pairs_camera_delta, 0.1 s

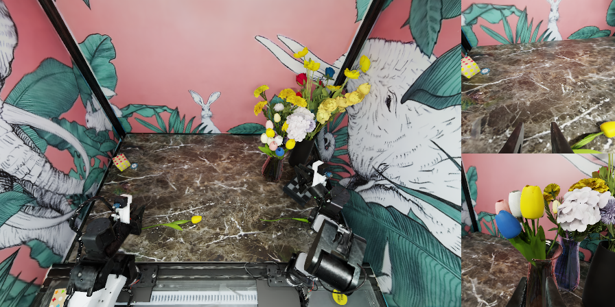R 270 58 789, -47 -73 49, 88 -33 35, 19. L -340 200 736, 16 -49 86, 98 14 -10, 28. Camera 882, 2 -63 -77

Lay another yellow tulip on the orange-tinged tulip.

R: position x=-3 y=-18 z=-8 rotation rx=+6.4 ry=+3.1 rz=-4.2 grip=-1 | L: position x=+0 y=+0 z=+0 grip=+1
